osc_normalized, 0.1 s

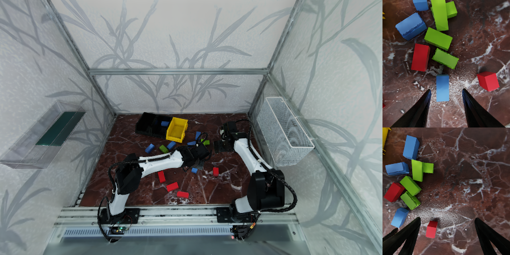R 333 -271 129, 35 4 -93, 12 -99 0, 90. L 266 -108 78, 37 -21 -90, -33 -94 8, 56. Camera -119 -69 881, 63 -1 -77, -1 -100 0

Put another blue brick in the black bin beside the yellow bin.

[0.000, 0.000, 0.000, 0.000, 0.000, 0.000, -1.00, 0.004, 0.001, 0.001, 0.000, 0.000, 0.000, -0.24]
